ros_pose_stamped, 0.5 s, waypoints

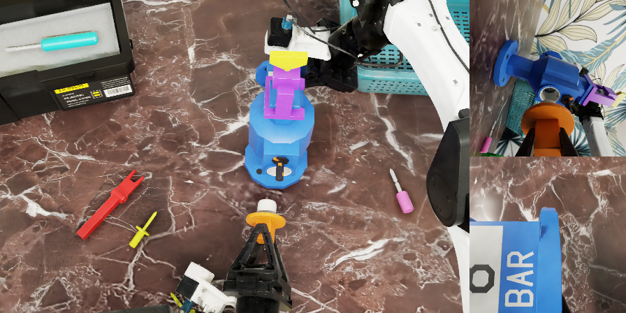R 476 -97 92, 1 54 -84, 100 -5 -2, 9. L 224 -31 101, 99 -11 -4, 7 33 94, 22. Camera 7 -2 857, 41 1 -91, 0 -100 -1
right_pose: {position: {x: 0.4762, y: -0.0975, z: 0.0923}, orientation: {x: -0.698, y: -0.658, z: -0.196, w: 0.202}}
right_gripper: {position: 0.0089}
left_pose: {position: {x: 0.2240, y: -0.0313, z: 0.1014}, orientation: {x: 0.444, y: 0.567, z: 0.368, w: 0.588}}
left_gripper: {position: 0.0217}

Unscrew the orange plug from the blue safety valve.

right_pose: {position: {x: 0.4782, y: -0.0975, z: 0.0923}, orientation: {x: -0.701, y: -0.655, z: -0.203, w: 0.199}}
right_gripper: {position: 0.0000}
left_pose: {position: {x: 0.2543, y: 0.0286, z: 0.0914}, orientation: {x: 0.672, y: 0.484, z: 0.389, w: 0.404}}
left_gripper: {position: 0.0000}
